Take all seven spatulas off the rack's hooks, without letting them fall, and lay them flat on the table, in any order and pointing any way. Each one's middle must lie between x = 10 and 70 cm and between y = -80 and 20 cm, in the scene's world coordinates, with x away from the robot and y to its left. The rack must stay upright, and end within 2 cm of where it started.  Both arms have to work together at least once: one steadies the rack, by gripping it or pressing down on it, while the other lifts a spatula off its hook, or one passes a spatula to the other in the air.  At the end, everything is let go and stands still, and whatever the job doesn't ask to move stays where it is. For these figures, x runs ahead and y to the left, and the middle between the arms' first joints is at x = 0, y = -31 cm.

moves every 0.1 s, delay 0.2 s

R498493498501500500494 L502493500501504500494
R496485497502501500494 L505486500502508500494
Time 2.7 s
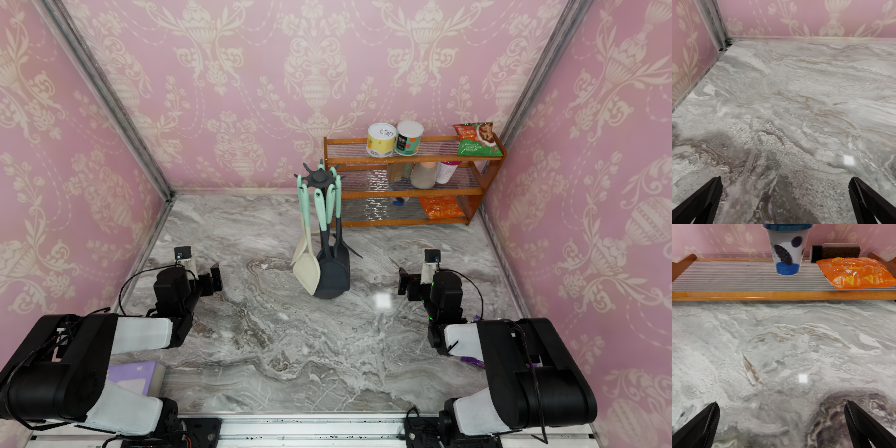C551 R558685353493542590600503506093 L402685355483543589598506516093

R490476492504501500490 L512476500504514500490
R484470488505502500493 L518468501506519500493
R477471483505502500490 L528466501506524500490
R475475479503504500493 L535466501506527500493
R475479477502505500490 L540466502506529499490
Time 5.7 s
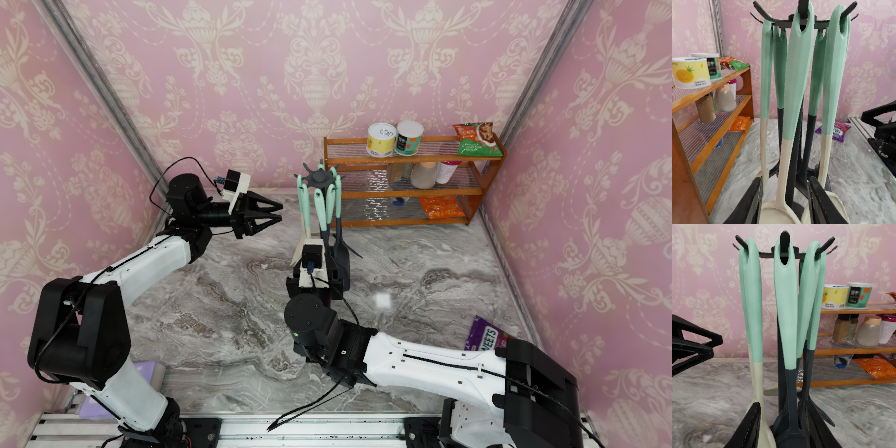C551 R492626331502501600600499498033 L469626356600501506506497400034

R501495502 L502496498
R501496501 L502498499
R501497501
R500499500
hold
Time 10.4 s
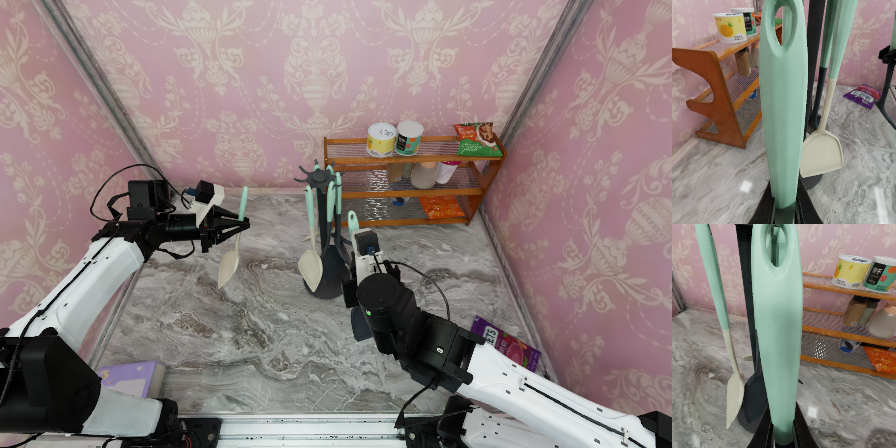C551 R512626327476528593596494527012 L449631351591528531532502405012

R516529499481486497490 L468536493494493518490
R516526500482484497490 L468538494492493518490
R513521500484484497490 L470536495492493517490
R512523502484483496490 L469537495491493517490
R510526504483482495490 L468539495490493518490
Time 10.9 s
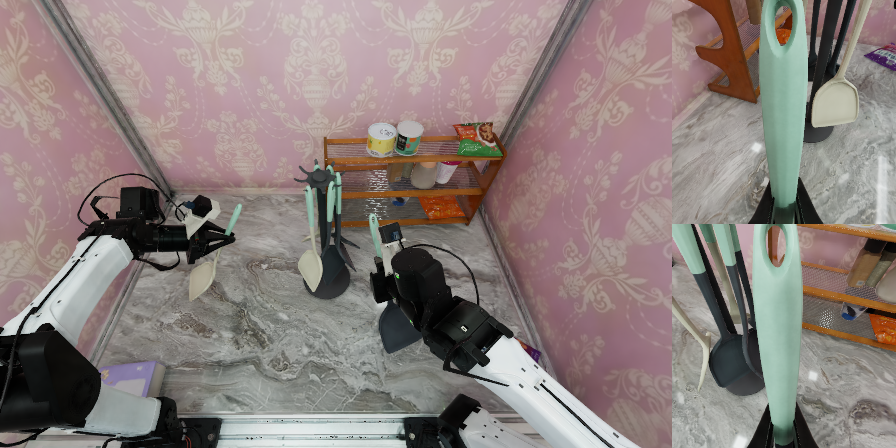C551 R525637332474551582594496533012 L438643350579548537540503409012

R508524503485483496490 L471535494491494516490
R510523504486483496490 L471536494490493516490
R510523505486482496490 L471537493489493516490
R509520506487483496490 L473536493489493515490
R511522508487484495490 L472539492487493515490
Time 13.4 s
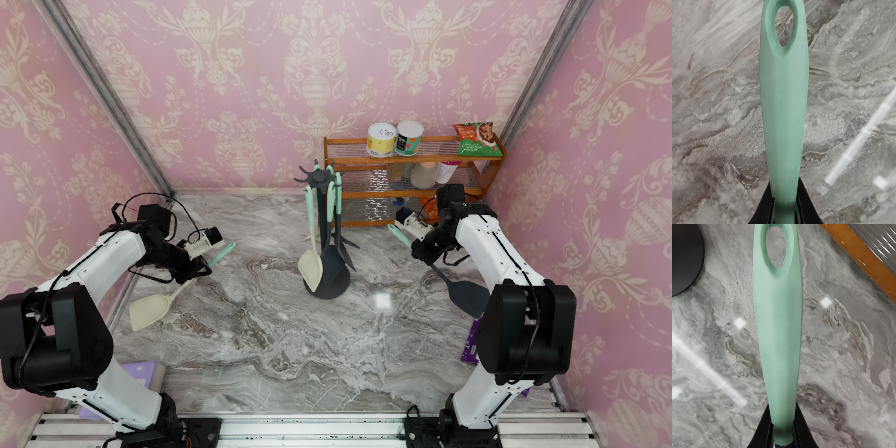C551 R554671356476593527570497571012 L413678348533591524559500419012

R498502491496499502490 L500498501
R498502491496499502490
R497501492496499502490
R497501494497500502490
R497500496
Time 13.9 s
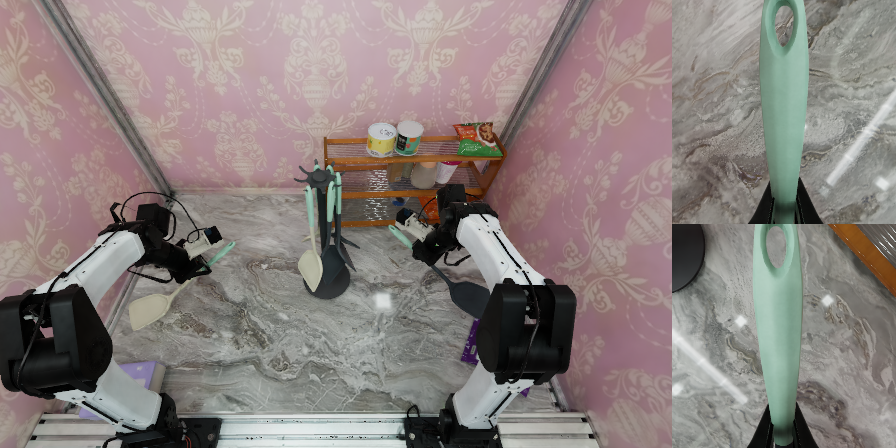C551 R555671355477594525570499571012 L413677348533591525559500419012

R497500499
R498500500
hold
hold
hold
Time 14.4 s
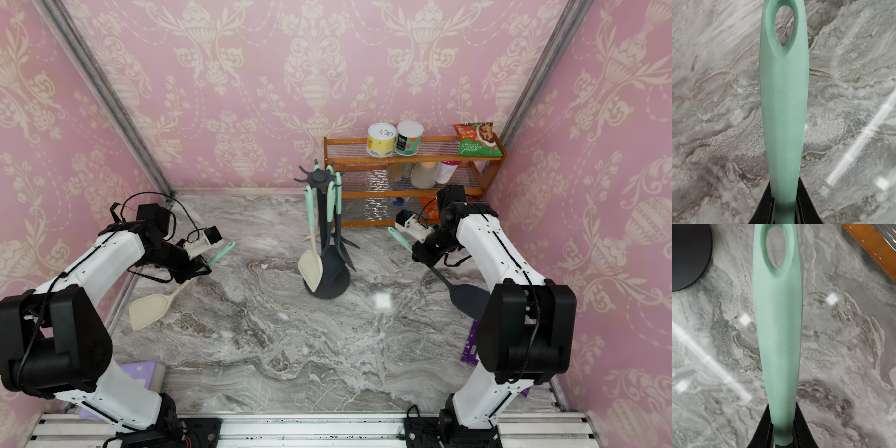C551 R554672354475594523570501571012 L413677348533591525559500419012

hold
R507510509498497496490 L495509501496498504490
R514520517495494493490 L489519501493496508490
R521529523492491490490 L485527501490494511490
R526536520490490487490 L484534502488494513490
R527536516490489486490 L484535502487494514490
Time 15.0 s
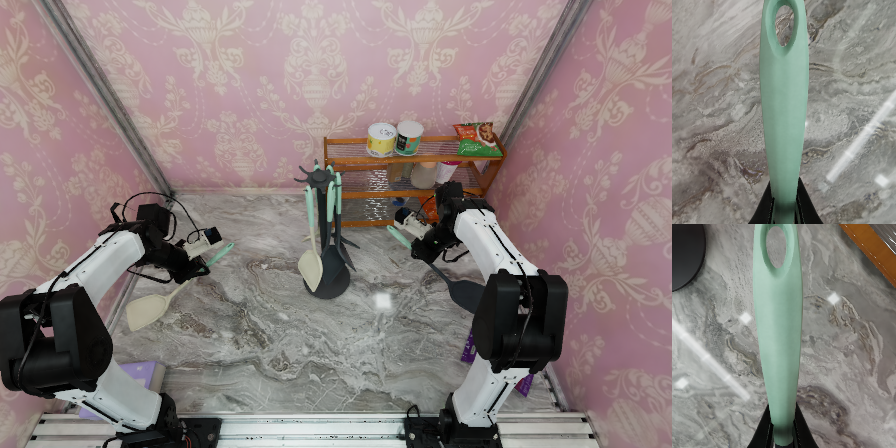C551 R555675359476595520568502573012 L411679348530593523561501421012

R526534514491488486490 L485534503487494514490
R520523507493491488490 L490525503491495511490
R518525504493491488490 L493525501490495511490
R517528501493491488490 L494526500490495511490
R515529503493491488490 L496527501490496510490
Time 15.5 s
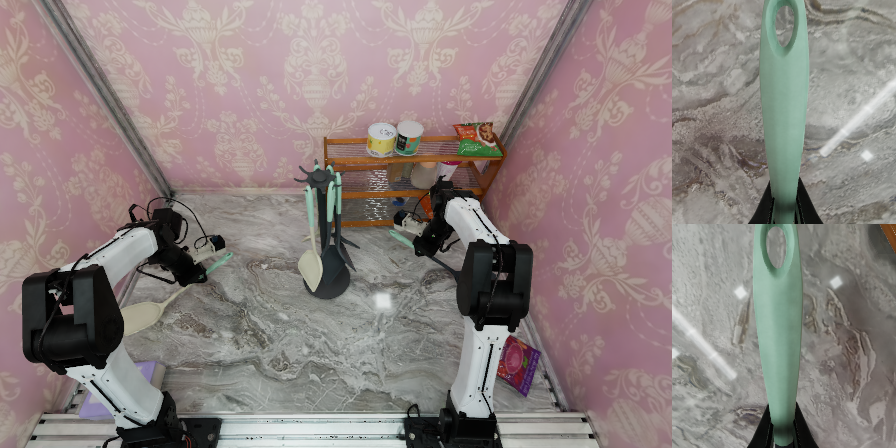C551 R562688368486599509560502580012 L405690348515598512566499425012

R513529501493491489490 L496525500490496509490
R510520499495493491490 L497518500492497508490
R509511498496495493490 L498513500494498506490
R507504497498496494516 L500509499495499504516
R505501497498497495516 L501508497496499503516
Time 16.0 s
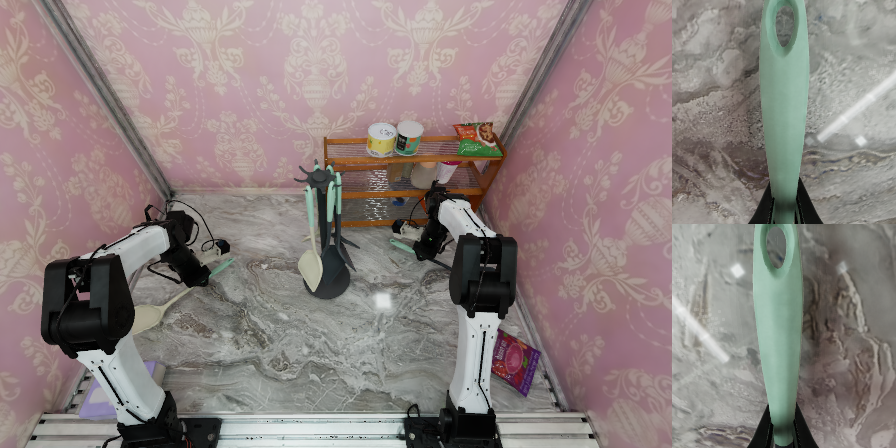C551 R566698370494600502554502584012 L404696349505600504570499428012

R504498495498497497513 L501504498497500501514
R503494495499498499500 L502500498498500500500
R502481495502498504500 L503487498502500496500
R501469495504498509500 L504473499506500492500
R499452495508498514506 L515458496512500487500
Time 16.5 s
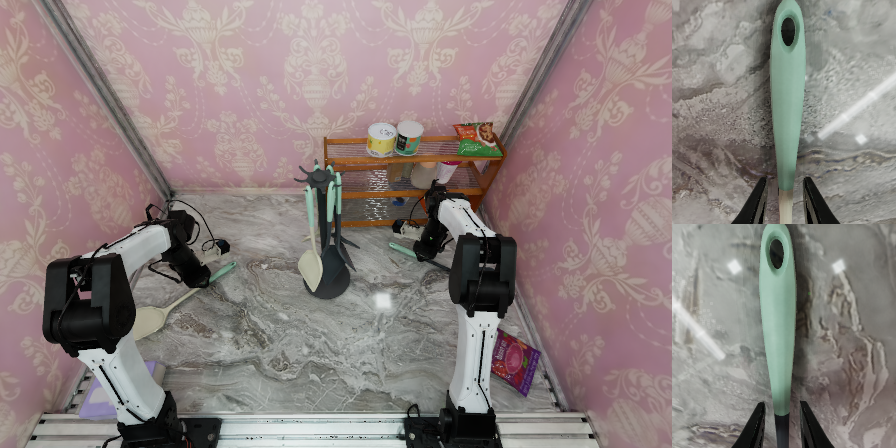C551 R567698371495600502553501585026 L403696348504600503571500429027

R499437497511498516506 L523450491515499484500
R497439498512498516500 L534457486514499483500
R494449497511497516500 L540468485512499483500
R492464494508497515500 L541478486510499484500
R492478493504497510500 L543481489510498484500
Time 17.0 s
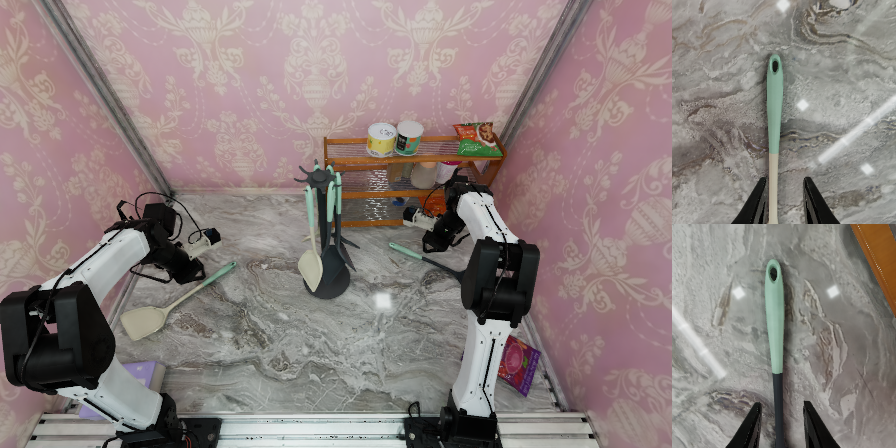C551 R568683372480597513553500585032 L408679346517596521572503431027

R493486494502497506500 L545478492512498484500
R493489494502497503500 L544477494513498484500
R495490494501498502500 L544476495514497484500
R496490495 L544476496514497484500
R497490495 L543476497514497485500
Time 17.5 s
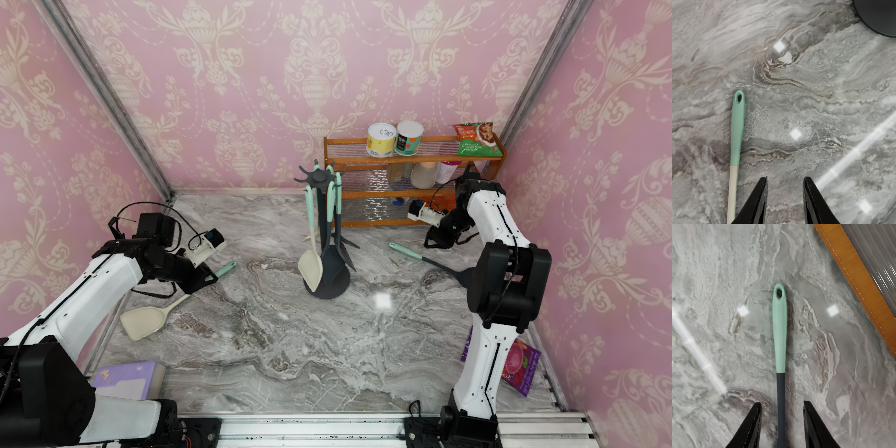C551 R567679372470594516552502585032 L423669339532587537574500433027

R498491495 L543475498515496485505
R498493496 L543474499515496485505
R499497497 L541474500515496485500
R499502497 L540472503515495485500
R500505498 L539472504516494486500
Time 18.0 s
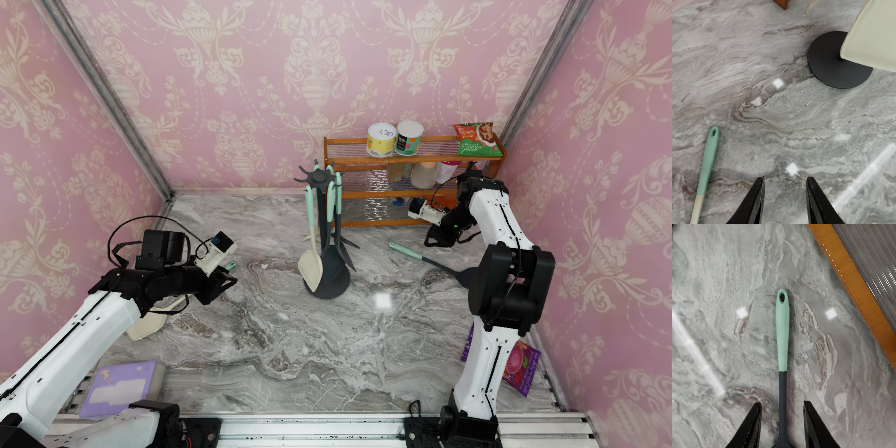C551 R567675371469593518551501586032 L438661334543575550576500435031

R500505499 L538472504516493487500
R500504500 L537470506517493487500
R500504500 L535467508518492486500
R500503500 L534466509518492486500
R501503501 L534464510518491486500
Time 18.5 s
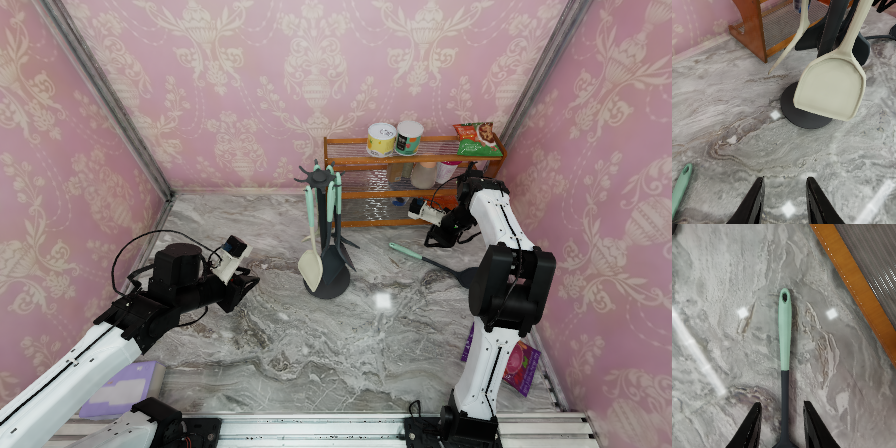C551 R567675370469593517551501586032 L453652330553559562576500435031

R501502501 L535461511519491485500
R500502501 L534461511519491485500
R500502501 L533461513519491485500
R500502501 L532462515519491485500
R501502501 L529463515518491486500
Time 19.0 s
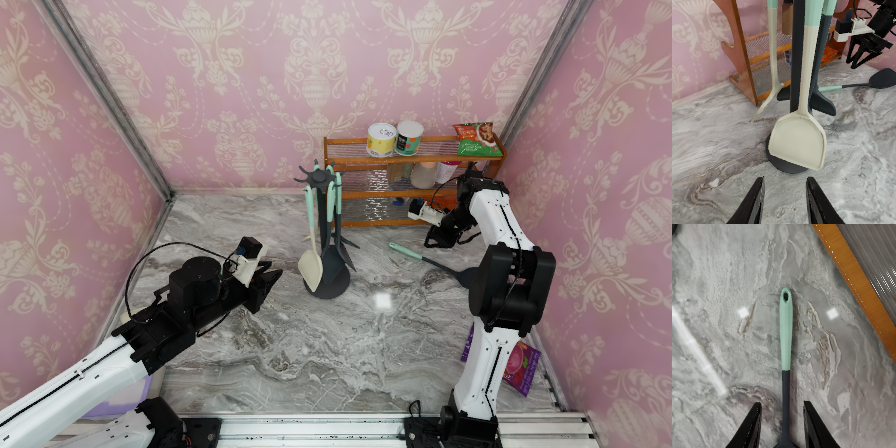C551 R567675370469593517551502586032 L468641330557538573578501438031

R501502501 L520468512514493488500
R501502501 L516468513513493489500
R500502501 L513468513513494489500
R500502501 L515468513512496490500
R500502501 L515468511511497490500
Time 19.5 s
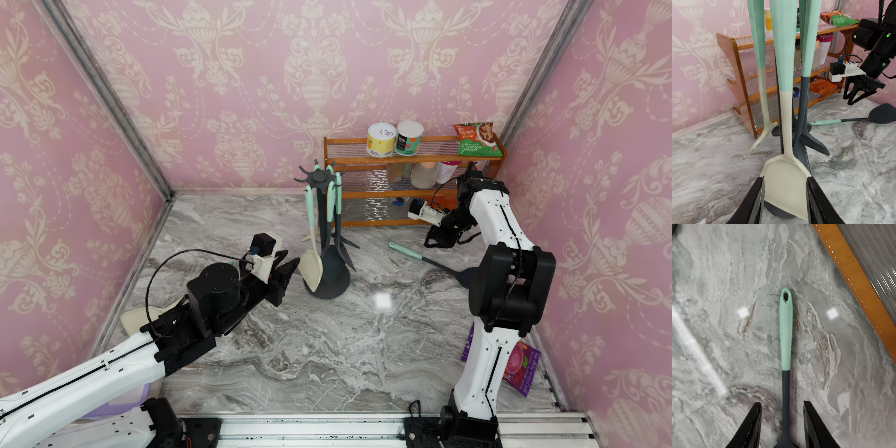C551 R567675370469593517551502586032 L477634332556522580582502443031

L513467509511497490500
L513470507510498491500
L512474506509498492500
L511475506509499493500
L511476506509499494500
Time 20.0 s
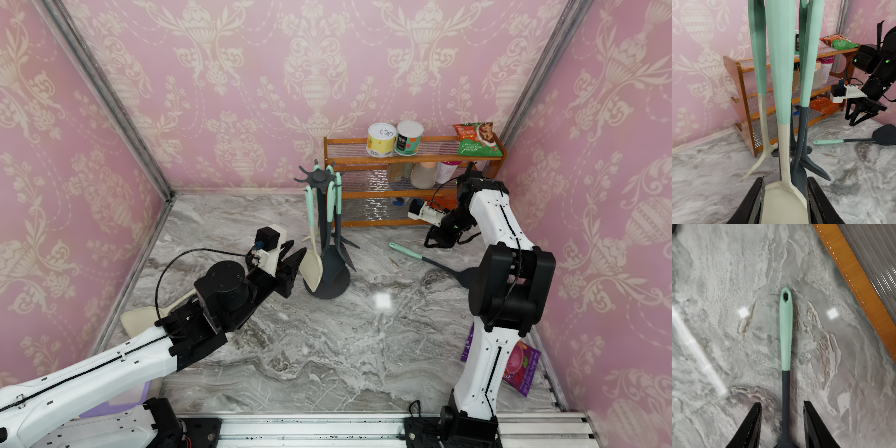C551 R567676370469593517551502586032 L480630335554513583584501445031

L511477505508499494500
L509479504507499495500
L508482502506499496500
L506484502506499496500
L507486501505499497500
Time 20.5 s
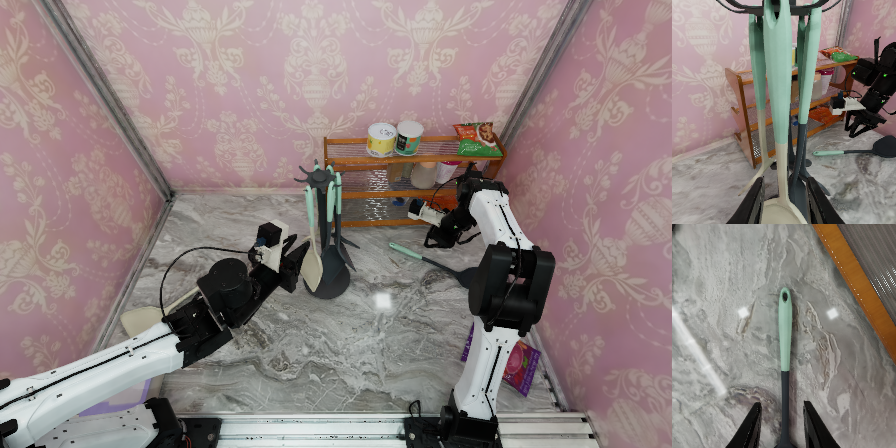C551 R567676370469593517551502586032 L482627337554508584584501446031

L507487502505500497500
L507488501505500497500
L505489501504500497500
L503491500503500498500
L501493501
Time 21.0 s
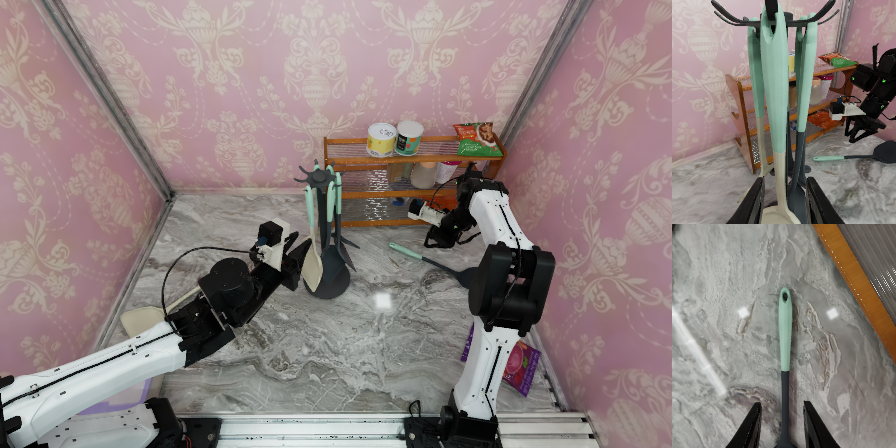C551 R567676370469593517551502586032 L483625337554505584584501446031

L500497501
hold
L500504500
L500504500
L500504500
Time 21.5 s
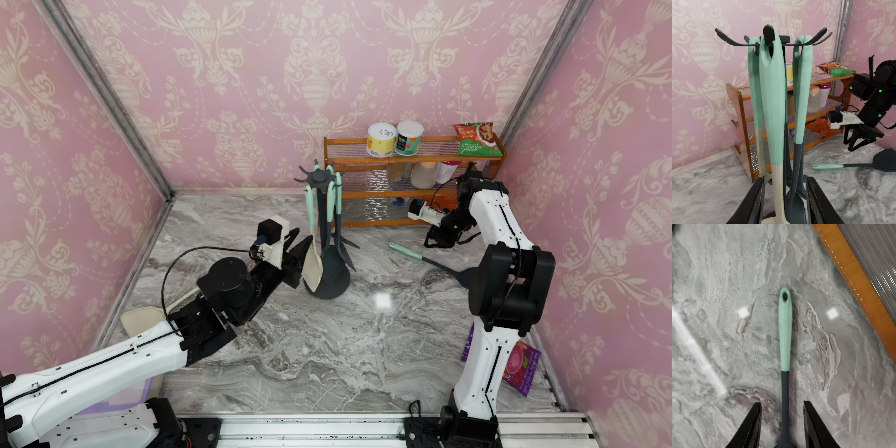C551 R567676370469593517551502586032 L484622337554501584584501446031

L500503500
L500503500
L500503500
L500503500
L500503500
L501504506
L502506512499501500500
L503505517
L504500519500502498500
L506491518501502496500
L508487516502502495500
L509487514502502495500
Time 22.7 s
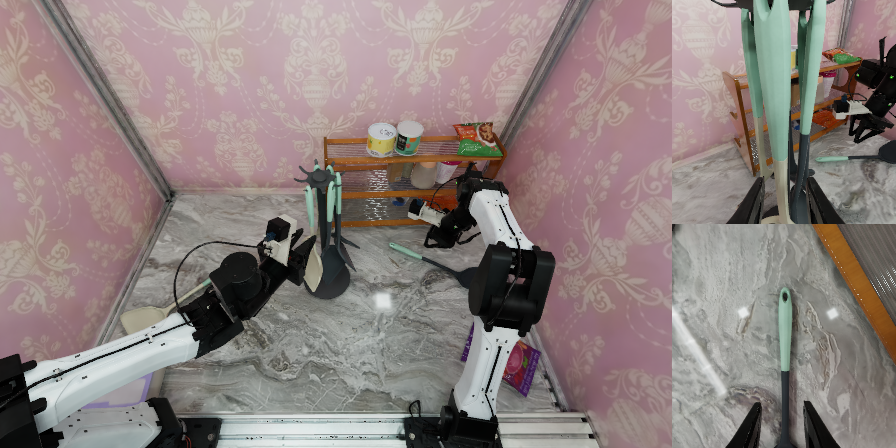C551 R567676370469593517551502586032 L485628342554506584584502446031

L509489513502502496500
L506490512502501496500
L505490510502501496500
L501489506502501496481
L499489504501501496481
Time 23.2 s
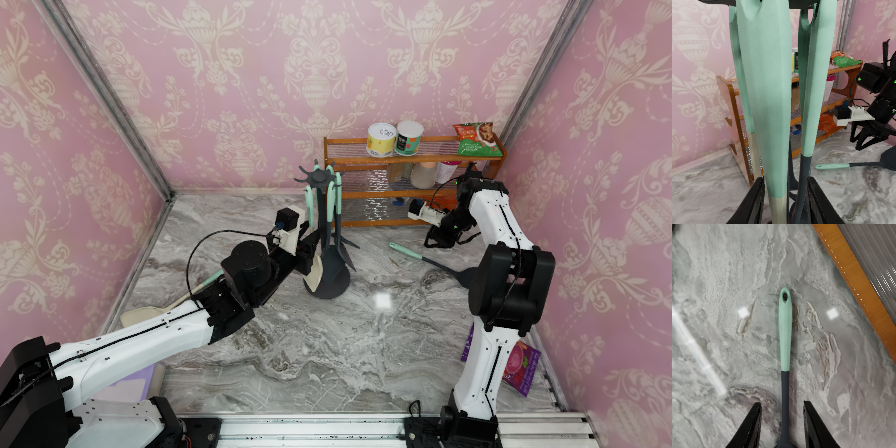C551 R567676370469593517551502586032 L489627347555505583584502445031

L497489502501504496476
L496490501501508496486
L494491502501515496488
L494492502501520496488
R500496500502500502500 L495492500501525496488
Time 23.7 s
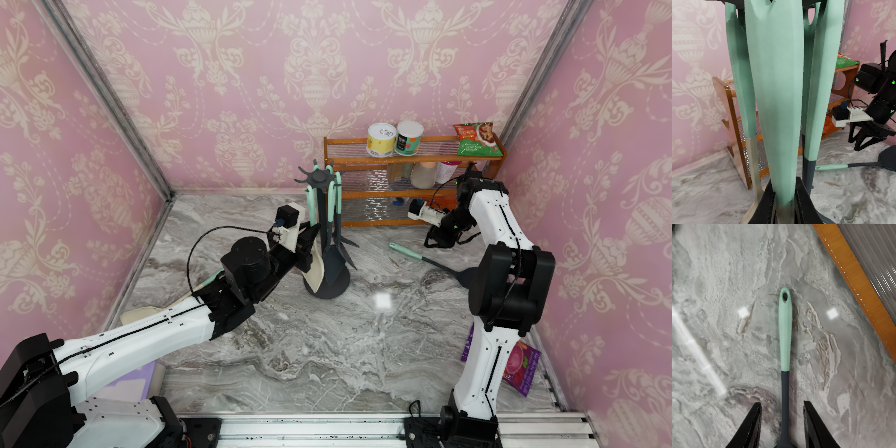C551 R567676370469593517551502586032 L489627349558505581581501442013

R499491500503499504500 L498492497501527496490
R495486498505499507500 L502492495501530497490
R492479497506499510500 L504492495501530497490
R487473495508498513500 L504493496501531497490
R483464495512497515500 L503493495501531497490
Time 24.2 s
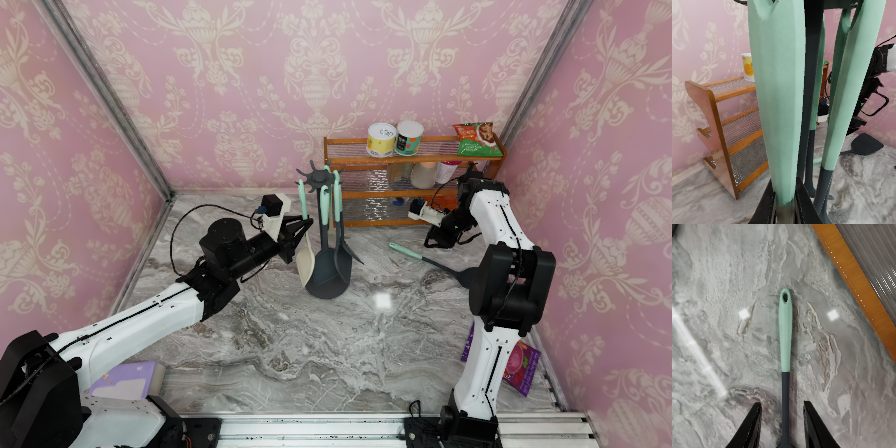C551 R567676370467593517551503586032 L485627352577505564564499423012

R479459494513497516500 L503492495501531498490
R477458494514497516500 L502492494500530498490
R476460494514496517500 L501492494500530498490
R475463493514496517500 L500493494500530498490
R474464493514496517500 L500493494500530498490
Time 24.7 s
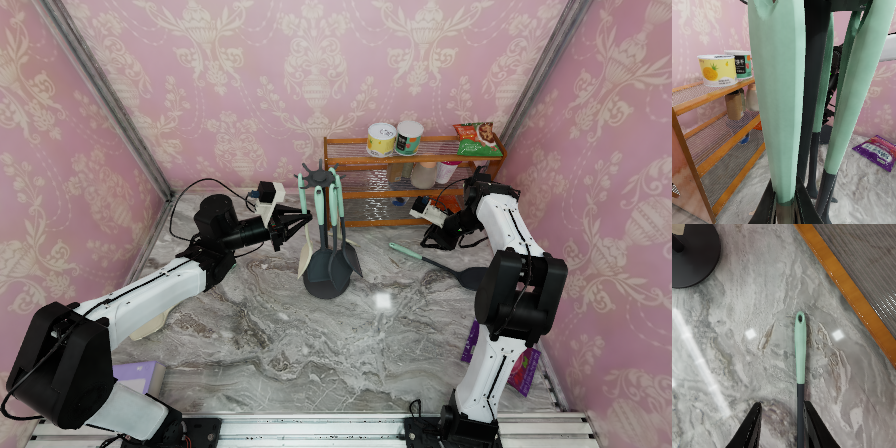C551 R561669366452584523550505587032 L486627355594503533533497406012

R474464493514496517500 L499493494500530499490
R473462493514496518500 L496490493500526499490
R472462493513496518500 L492488492500522499490
R470462492513496518500 L487489491499515500490
R470461492513496518500 L484491493498509500490
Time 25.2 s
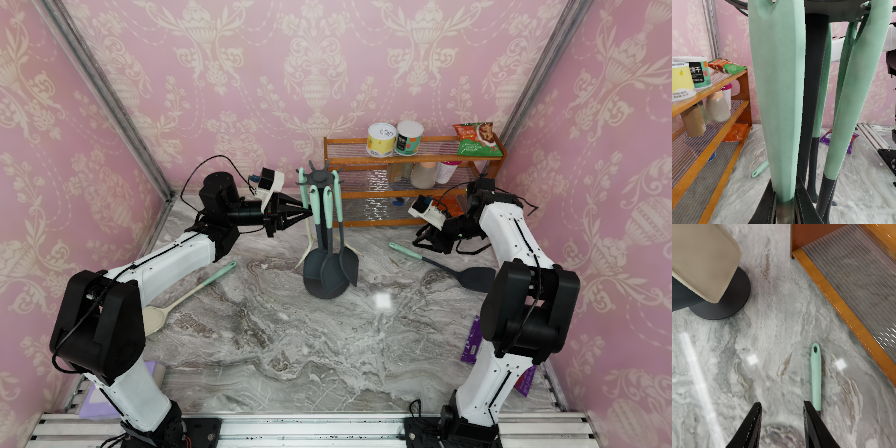C551 R554663363438574528546505589032 L486625357600501505505498400012

R469461491512496518500 L483489495498505500490
R467460491512495518500 L484486497499503500490
R465460490512494519500 L486482497
R465461489511494519500 L487479496
R466460489511494519500 L484478496
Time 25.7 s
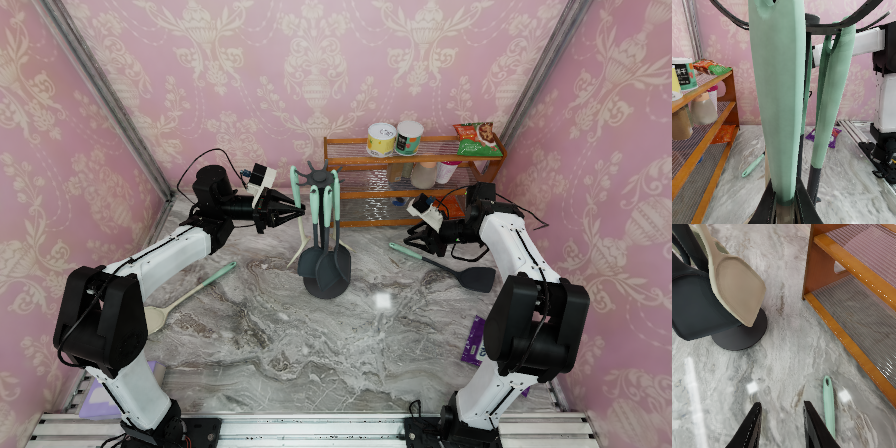C551 R545656360426559532543504590032 L482624356600501496496496400012

R466459489511494519500 L480477495
R467457489511493519500 L473481491500499503490
R467456488511493519500 L469485486501497506490
R467456489511492518500 L463493482502494510490
R467456488511492518500 L459503480501493513490
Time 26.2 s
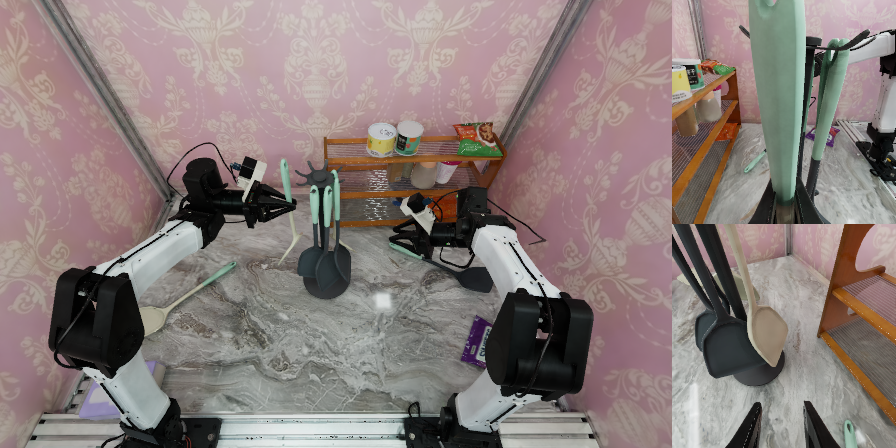C551 R535648356415541532538505592032 L476621358600502498498495400012

R476462491509493514500 L469509482499495510490
R479463492509494513500 L469522486496494512490
R480463492508494512500 L468528488495493514490
R478465490508493512500 L467524491497493514490
R476461490509492512500 L466529496496492515490
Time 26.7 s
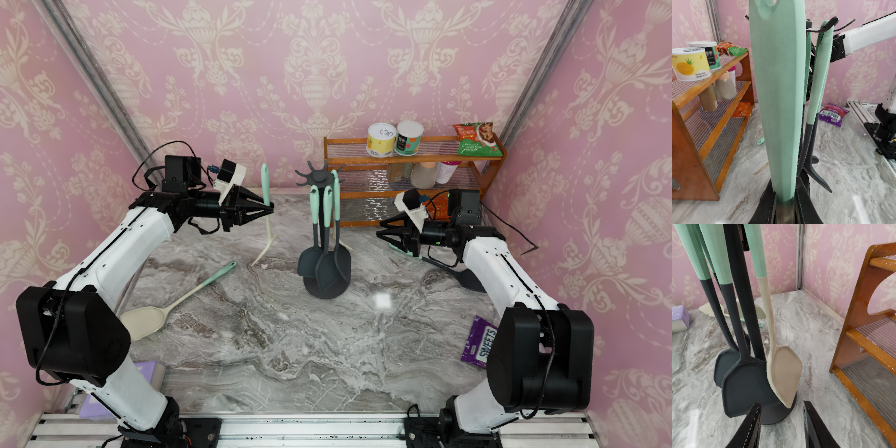C551 R526641355408526530532506594032 L464623355598516507507498400012

R478461490509492512500 L469534499494493515490
R480462490509493511500 L473534501494494514490
R485466490508494509500 L480524500495496510490
R487467491508494508500 L484518499496496508490
R488469491508494507500 L486513499496497507490
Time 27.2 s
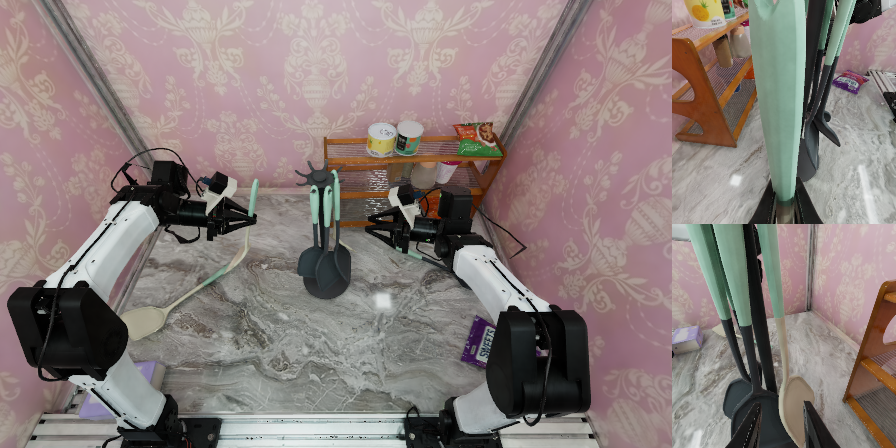C551 R518635354404514525526507596032 L453634356592535516518499402012

R488472491507495506500 L486512500496497506490
R489477491506495505500 L487511500495497505490
R491480492505496504500 L488510500495497503490
R492483492505496504500 L490508500496497502490
R492485493504496503500 L491506499496498502490
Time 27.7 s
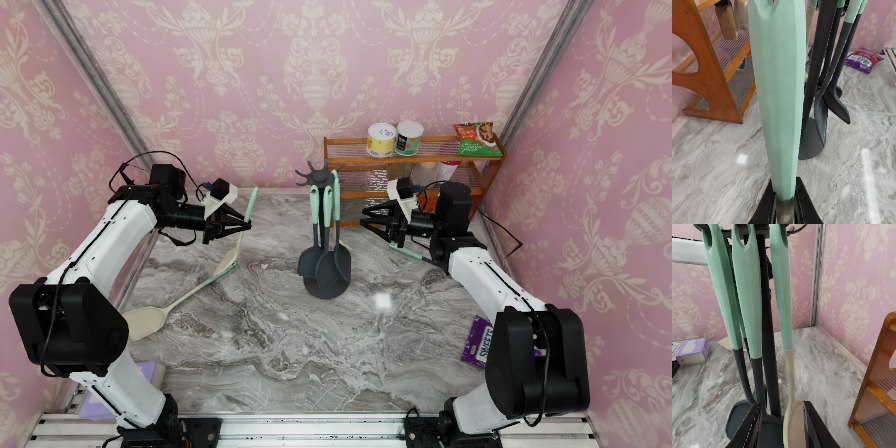C551 R515628354403506522523505597032 L448639357587545519522500402012

R492487493504496503500 L491507499496498502490
R492488494504496503500 L491507499496498502490
R493490495504497503500 L492505499496498501490
R494493495503497502500 L494502498496499499490
R496494495503498501500 L496500497496499498490
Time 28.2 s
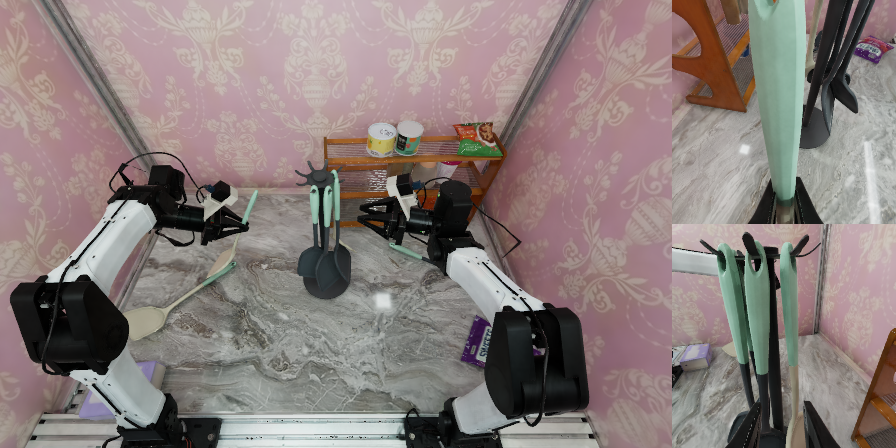C551 R513625353402502520520504598032 L446642359584550521524500403012

R496495495502498501500 L497499496496500498490
R496495495502498501500 L498498496497500498490
R496496495503498501500 L498498496497499498490
R497497495 L498498497497499498490
R498498497 L499498497498500498490
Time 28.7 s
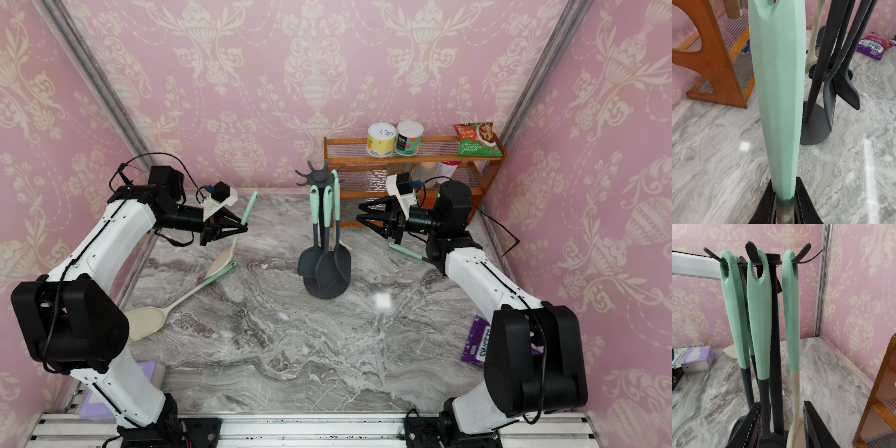C551 R513624353402501519519504598032 L445643359584551521525499403012

R500497498 L501498497498500498490
R500498499 L502497498
L502497499
L502497499
L502497500
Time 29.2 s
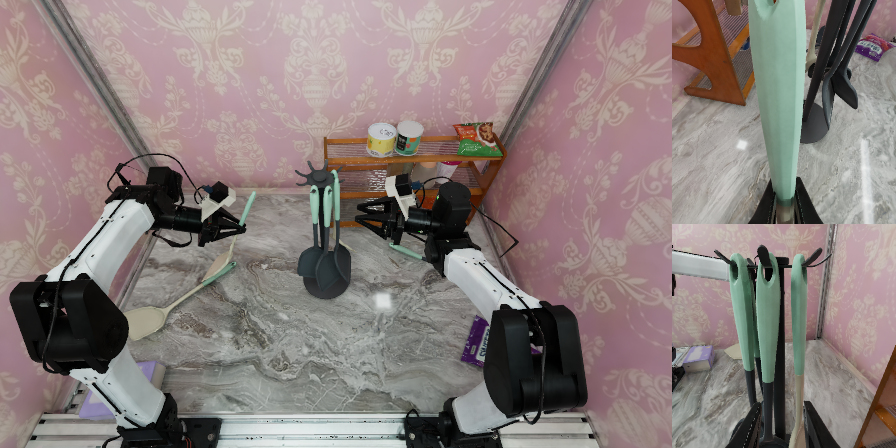C551 R512624352402500518518502598032 L444643358584551520525497403012

L501498500
hold
hold
hold
R496500497499502500500 L491511505499498506490
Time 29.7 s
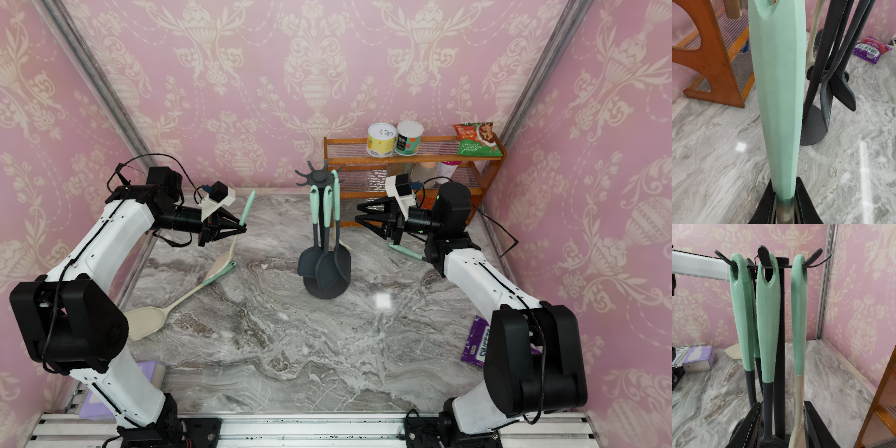C551 R512624352402500518518502598032 L444643358584550520525497403012

R491502495498503500500 L483523510497495512490
R490501495499503500500 L479528512496494514490
R489499497499505500500 L473538514494493518490
R490499499499506500500 L470543515493493521490
R492500500499506500500 L473538513495494520490
R491500501498507500500 L472540513494494522490
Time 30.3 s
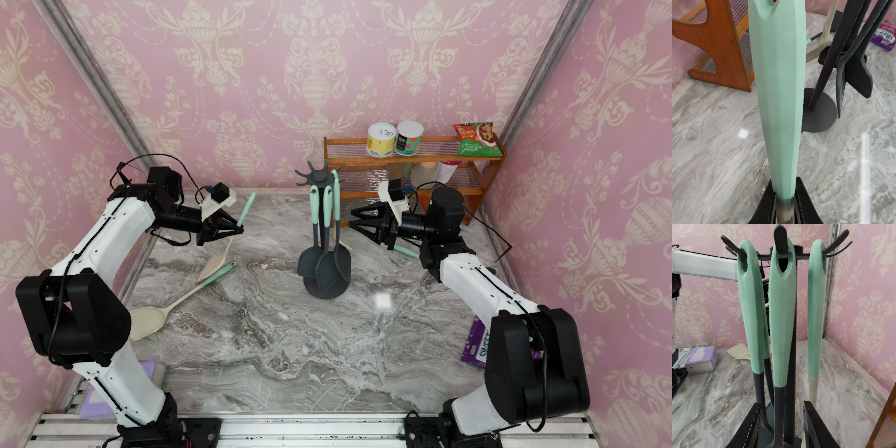C551 R508625349402501519519504598032 L439650362577560522531495405012

R491500502498507500500 L470541513494494523490
R493499502498507500500 L473535512495495521490
R492498504499505501500 L471539512493494522490
R491498506499505501500 L469541513492494524490
R492498507500504500500 L473535511493495521490
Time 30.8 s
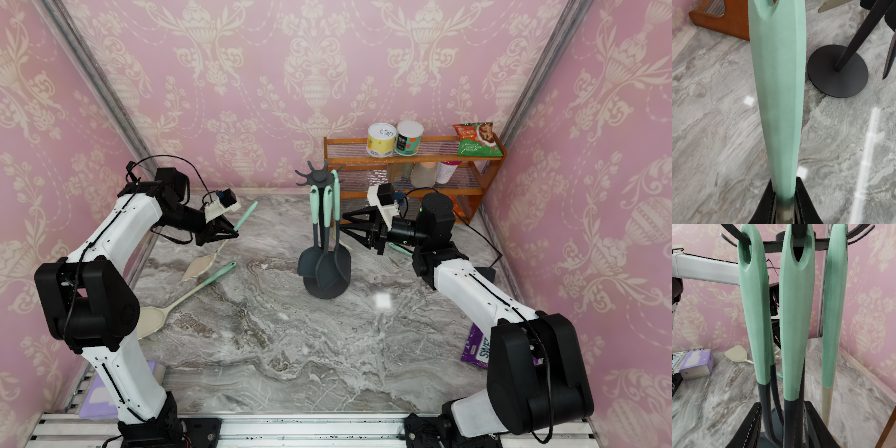C551 R504626348402501522522505597032 L432661366563574522536496407012

R491498508501503500500 L473538510491495522490
R491498510501503500500 L472541508489494523490
R492498510 L476534507491495520490
R492498510 L476538505490496522490
R494496511 L476540505488496524490
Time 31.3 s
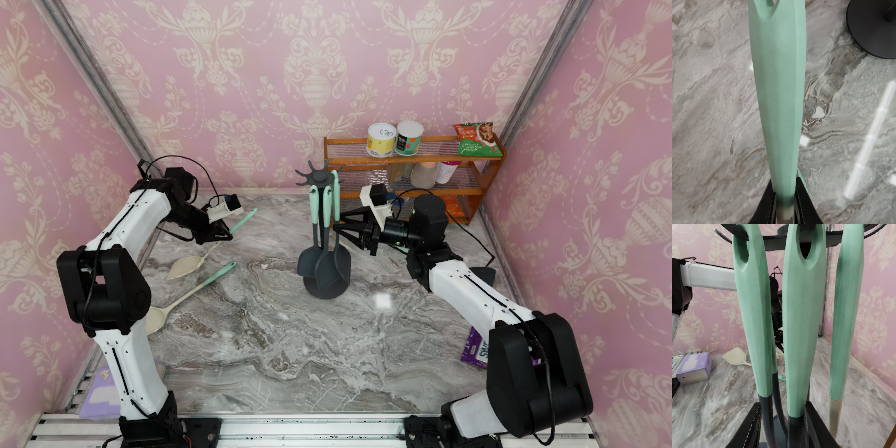C551 R500626348403501523523506597032 L424672373545587519543498410012

R495496511501503500500 L481532504490497521490
R498496510501503500480 L480538502489497522490
R500497509501502500480 L478541499487497525490
R500497508501502500489 L481532499490497521490
R501497507501506500486 L484531497490498520490
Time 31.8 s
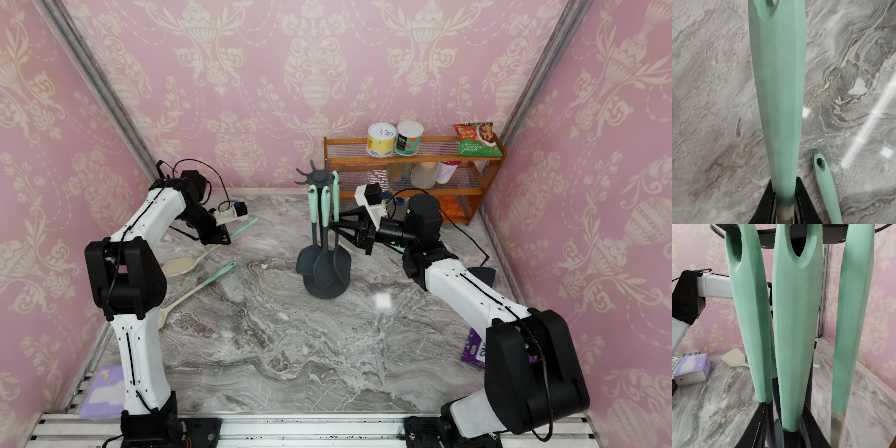C551 R498626349403501524524506597013 L417685377524597510547498412012

R503498505501510500487 L486528492489498519490
R502499503501517500488 L487524495491498518490
R501500500501522500488 L488524494491498516490
R500500500501526500488 L489519491492499514490
R501500504500528500490 L489514492493499512490
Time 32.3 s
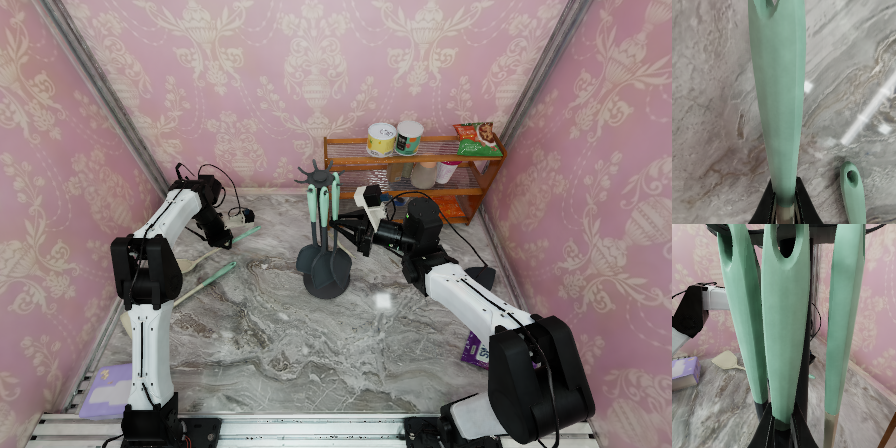C551 R497626348406501535535506594012 L415695379508600502549498413012

R502500506500530500490 L491509492495500510516
R503500507500531499490 L492507492495500508516
R503500507500531499490 L494502492496501506514
R504501507500531499490 L495499492497501504500
R505501507500532499490 L495486493500501499500
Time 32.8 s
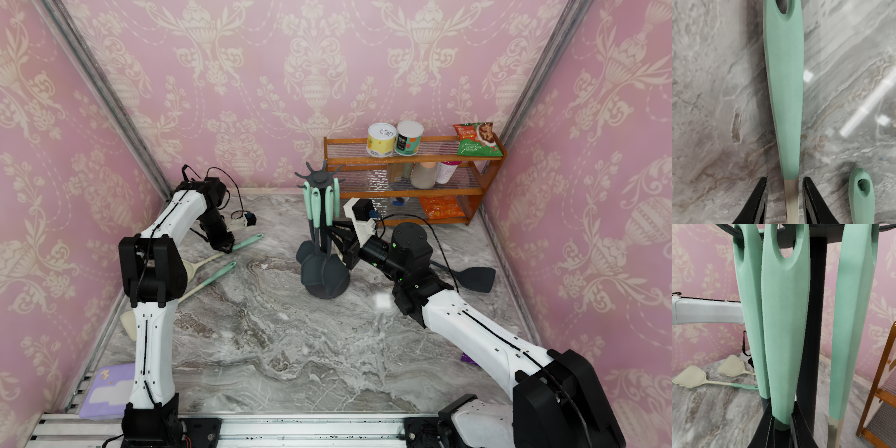C551 R494626346421501562562506578012 L414696378504600500550498414027

R506501506500532499490 L496474493503501495500
R509498503500527499490 L503462487506499490500
R513496501500523499490 L506452481508496488500
R514496501500517498490 L506459485508496491500
R514495499501512499490 L513464485510495490500
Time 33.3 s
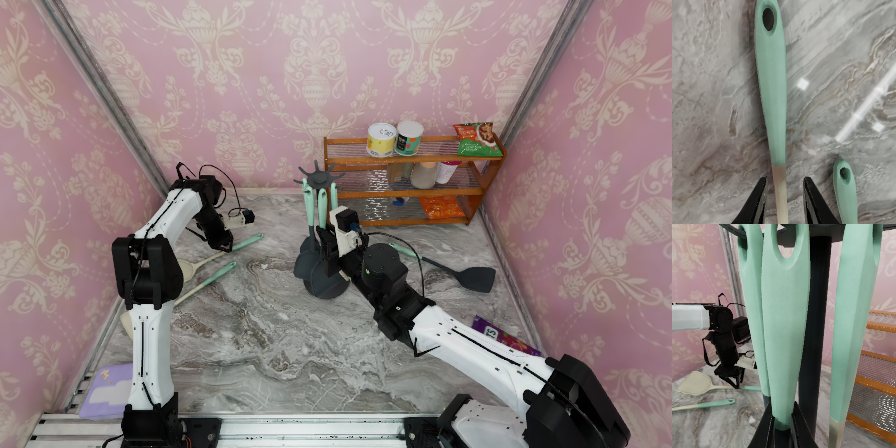C551 R492626345441502581581506559012 L416691376512599502551496414027

R514493497501508499490 L518473482510493489500
R512493496501505499490 L517480478507493490500
R510491494501503500490 L521475482511492490500
R509489494502502500490 L524472485514492489500
R507488494502502500490 L522476484512492490500
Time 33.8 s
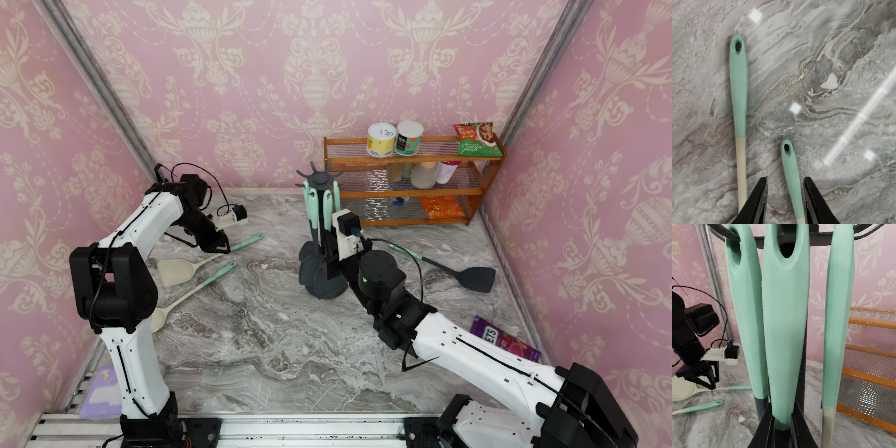C551 R495626343450504586586505550012 L421679367526596512557494418027

R507485494503502501490 L527474484513493489500
R506482494503502501490 L529474485514492488500
R506481495503502501490 L526479485512492490500
R508478493504502502490 L527476486514492489500
R509475491504502502490 L528475487515491489500
